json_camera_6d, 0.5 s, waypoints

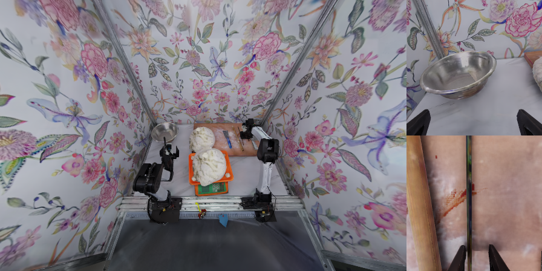R 377 21 1078, -1 32 95, 100 -2 2, 25. L -265 96 904, -17 -71 69, 97 1 24, 93. Camera 893, 0 -63 -78
{"right": {"position": [0.377, 0.021, 1.078], "rotation": [-0.029, -0.946, 0.322, 1.000, -0.023, 0.022], "gripper": 0.025}, "left": {"position": [-0.265, 0.096, 0.904], "rotation": [0.178, -0.709, -0.683, 0.970, 0.009, 0.243], "gripper": 0.093}}

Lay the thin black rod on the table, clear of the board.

{"right": {"position": [0.374, 0.022, 1.084], "rotation": [-0.015, -0.951, 0.310, 1.000, -0.012, 0.012], "gripper": 0.025}, "left": {"position": [-0.265, 0.096, 0.904], "rotation": [0.178, -0.709, -0.683, 0.970, 0.009, 0.243], "gripper": 0.093}}
